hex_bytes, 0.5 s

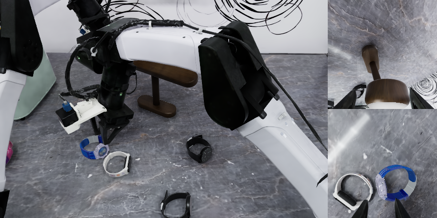R -152 472 462, -30 94 -18, -63 -6 77, 36. L -116 392 677, 46 88 6, 52 -33 79, 72. Camera 541, -1 65 76, 100 2 0

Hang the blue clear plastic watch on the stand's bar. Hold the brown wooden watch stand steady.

8038058BE80C7F97F69F97FE7FF81F80B80A7F53A0
